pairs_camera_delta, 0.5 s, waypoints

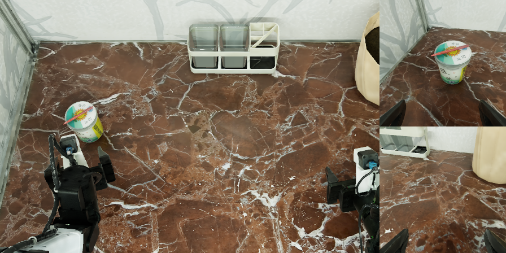R 352 92 1008, -10 -62 78, 98 -19 -2, 94. L -253 71 1050, -25 -58 77, 96 -24 13, 94. Camera 1043, -8 -44 -90

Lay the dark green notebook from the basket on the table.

R: position x=+3 y=-4 z=-69 rotation rx=-1.3 ry=+2.3 rz=+5.2 grip=-56
